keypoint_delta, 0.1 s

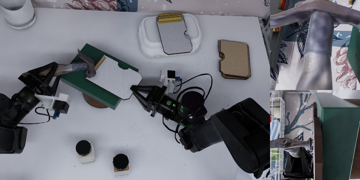R 29 708 362, -87 2 50, 2 100 -1, 5. L -202 654 395, 60 -10 79, 14 99 2, 31. Camera 833, 4 89 45, 100 -4 0

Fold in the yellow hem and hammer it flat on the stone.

R500487500500507500500497500 L489474503498453498501515500
